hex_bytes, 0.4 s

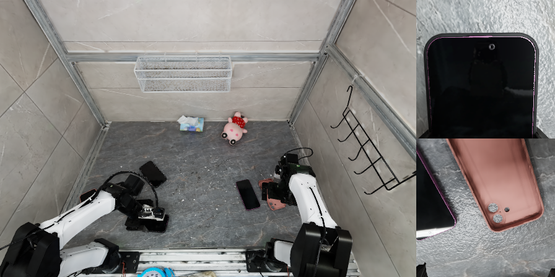R 282 789 326, -1 100 7, 99 2 -16, 91. L -244 846 256, 34 93 -11, -12 -7 -99, 74. Camera 888, 0 77 64, 100 0 0

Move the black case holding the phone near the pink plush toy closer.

8008008008008008000027AB80C89C7FD810810660
